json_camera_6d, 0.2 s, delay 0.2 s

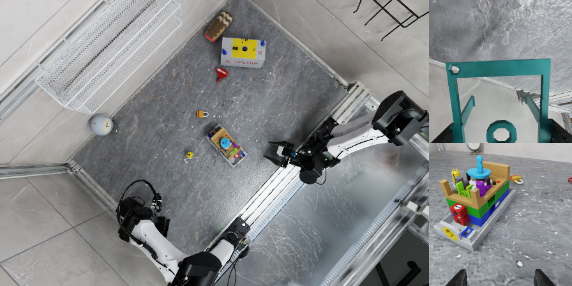R 231 30 855, -89 -30 35, 35 -94 7, 60. L -238 354 812, -4 61 79, 100 6 1, 79. Camera 928, 0 -7 -100
{"right": {"position": [0.231, 0.030, 0.855], "rotation": [-0.304, -0.179, -0.935, 0.347, -0.935, 0.066], "gripper": 0.060}, "left": {"position": [-0.238, 0.354, 0.812], "rotation": [0.039, -0.792, 0.610, 0.998, 0.056, 0.008], "gripper": 0.079}}

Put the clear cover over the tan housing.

{"right": {"position": [0.231, 0.030, 0.855], "rotation": [-0.303, -0.181, -0.936, 0.348, -0.935, 0.068], "gripper": 0.060}, "left": {"position": [-0.168, 0.285, 0.783], "rotation": [-0.159, -0.881, 0.446, 0.987, -0.154, 0.049], "gripper": 0.037}}
